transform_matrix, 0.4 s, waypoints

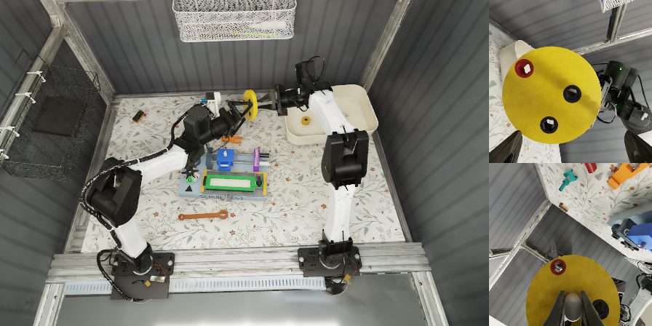R 474 -96 229, 19 89 -41, -81 -9 -57, 16. L 419 -47 255, 59 -80 -9, -19 -25 95, 92. Camera -182 -48 959, 50 1 -86, -3 -100 -3
right matrix: 0.552 -0.813 0.185 0.474 -0.437 -0.092 0.895 -0.096 -0.710 -0.575 -0.406 0.229; gripper: 0.016
left matrix: 0.786 -0.187 0.589 0.419 0.543 -0.245 -0.803 -0.047 0.295 0.951 -0.091 0.255; gripper: 0.092

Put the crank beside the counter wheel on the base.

right matrix: 0.552 -0.813 0.186 0.475 -0.437 -0.092 0.894 -0.096 -0.710 -0.575 -0.407 0.229; gripper: 0.000
left matrix: 0.796 -0.127 0.591 0.423 0.548 -0.262 -0.794 -0.053 0.256 0.957 -0.139 0.235; gripper: 0.093
